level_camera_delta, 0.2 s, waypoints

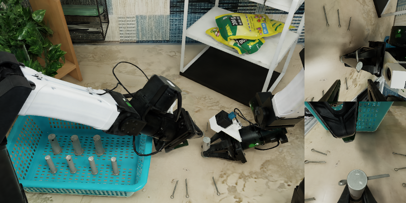R 138 688 479, -91 42 -4, -3 3 100, 19. L 87 617 468, 68 69 25, 70 -71 5, 46. Camera 713, -1 72 69, 100 2 0

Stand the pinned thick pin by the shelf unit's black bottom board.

R489457532505518507481 L451448483507533518501
